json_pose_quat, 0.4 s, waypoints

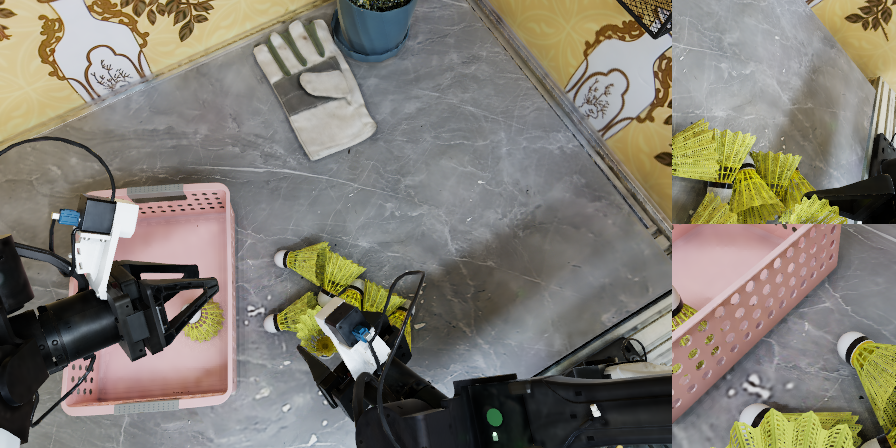R 229 -31 117, 83 30 -47, 29 -95 -10, 63. L 332 68 222, 2 -91 -41, -67 -32 68, 50. Camera 159 -3 745, 28 -16 -95, -49 -87 0
{"right": {"position": [0.229, -0.031, 0.117], "rotation": [0.118, -0.850, -0.100, -0.503], "gripper": 0.063}, "left": {"position": [0.332, 0.068, 0.222], "rotation": [0.505, 0.786, -0.294, 0.201], "gripper": 0.050}}

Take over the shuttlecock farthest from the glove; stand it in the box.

{"right": {"position": [0.243, -0.034, 0.150], "rotation": [0.212, -0.808, 0.048, -0.548], "gripper": 0.058}, "left": {"position": [0.323, 0.064, 0.232], "rotation": [0.519, 0.774, -0.295, 0.210], "gripper": 0.049}}
